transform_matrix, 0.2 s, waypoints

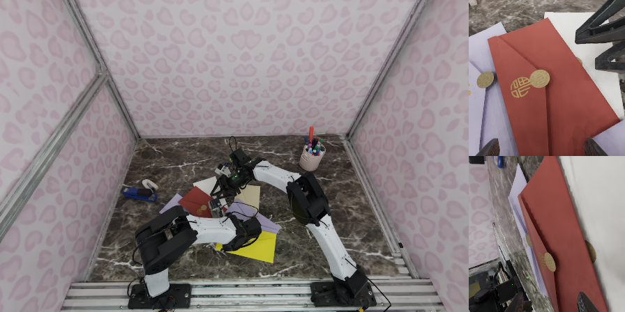R 356 131 58, -29 78 -55, 16 -53 -83, 42. L 251 138 49, 67 45 -60, 46 -88 -14, 70. Camera -114 55 890, 63 0 -77, -1 -100 0
right matrix: 0.944 0.164 -0.285 0.356 0.329 -0.527 0.784 0.131 -0.022 -0.834 -0.552 0.058; gripper: 0.042
left matrix: 0.585 0.461 0.667 0.251 0.179 -0.876 0.448 0.138 0.791 -0.143 -0.595 0.049; gripper: 0.070

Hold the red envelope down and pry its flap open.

right matrix: 0.946 0.163 -0.280 0.355 0.323 -0.531 0.784 0.131 -0.021 -0.832 -0.555 0.058; gripper: 0.041
left matrix: 0.579 0.461 0.672 0.251 0.178 -0.876 0.448 0.140 0.796 -0.140 -0.589 0.049
